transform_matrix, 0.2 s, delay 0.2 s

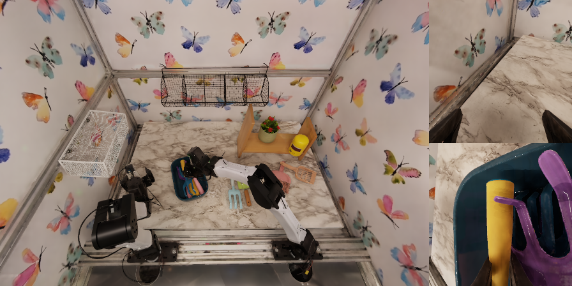R 349 191 63, 23 63 -74, 22 -78 -59, 19. L 325 425 101, 85 43 -30, 45 -89 2, 93. Camera -110 51 902, 62 -1 -79, -1 -100 0
right matrix: 0.949 0.222 0.226 0.349 0.032 -0.776 0.630 0.191 0.315 -0.590 -0.743 0.063; gripper: 0.019
left matrix: 0.260 0.455 0.852 0.325 0.150 -0.890 0.430 0.425 0.954 0.016 -0.300 0.101; gripper: 0.093

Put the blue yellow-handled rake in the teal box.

right matrix: 0.946 0.227 0.230 0.350 0.031 -0.772 0.634 0.191 0.322 -0.593 -0.738 0.066; gripper: 0.036
left matrix: 0.258 0.455 0.852 0.325 0.152 -0.890 0.429 0.425 0.954 0.018 -0.299 0.101
